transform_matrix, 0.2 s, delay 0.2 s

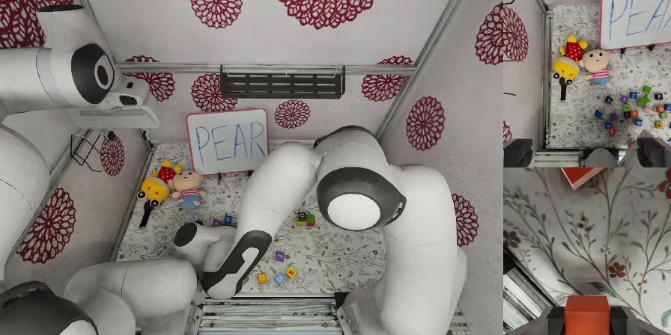R 95 163 34, -14 -23 -96, 82 -57 2, 29. L 331 374 466, 0 0 -100, 1 -100 0, 78. Camera -125 62 888, 64 -1 -77, 0 -100 0
right matrix: 0.551 0.822 -0.140 0.095 0.788 -0.569 -0.235 0.163 -0.273 0.019 -0.962 0.034; gripper: 0.029
left matrix: 1.000 0.014 -0.003 0.331 0.014 -1.000 -0.001 0.374 -0.003 0.001 -1.000 0.466; gripper: 0.078

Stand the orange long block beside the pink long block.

right matrix: 0.338 0.939 -0.066 0.109 0.923 -0.344 -0.171 0.147 -0.184 -0.003 -0.983 0.074; gripper: 0.019
left matrix: 1.000 0.013 -0.004 0.330 0.013 -1.000 -0.001 0.374 -0.004 0.001 -1.000 0.466
